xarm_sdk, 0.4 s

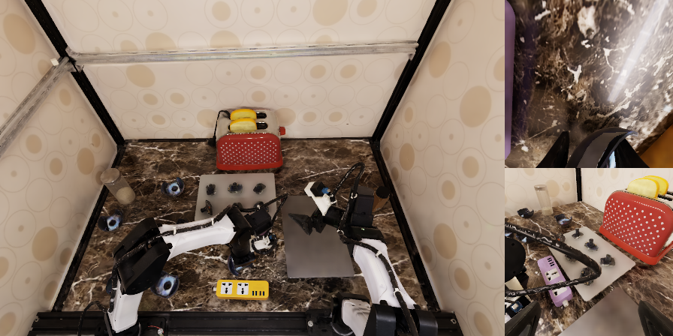R 294 -213 185, 59 74 -31, 78 -62 0, 93. L 198 -25 21, -1 0 -100, -96 -27 1, 43. Camera -110 -72 903, 61 0 -79, -4 -100 -3
right.set_servo_cartesian([294.3, -213.1, 185.5, -179.3, -71.8, 50.7])
right.set_gripper_position(850)
left.set_servo_cartesian([198.1, -24.6, 20.8, 179.2, 0.0, -74.3])
left.set_gripper_position(394)

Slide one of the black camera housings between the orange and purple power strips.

right.set_servo_cartesian([294.3, -213.1, 185.4, -179.2, -71.8, 50.7])
left.set_servo_cartesian([198.4, -24.0, 20.9, 179.8, 0.3, -74.4])
left.set_gripper_position(350)
